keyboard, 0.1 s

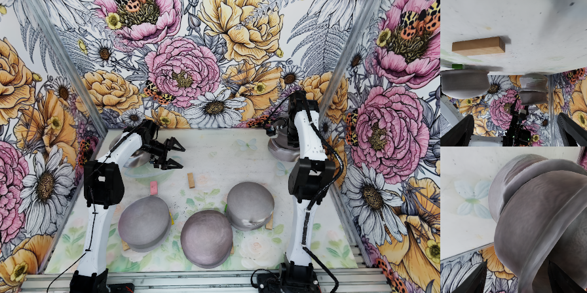R 321 674 640, 26 92 31, 9 -34 94, 67. L -168 756 598, 84 54 -1, 0 1 100, 93. Camera 862, 0 75 66, 100 0 0

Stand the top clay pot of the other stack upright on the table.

R> d1 f6 w1 x1
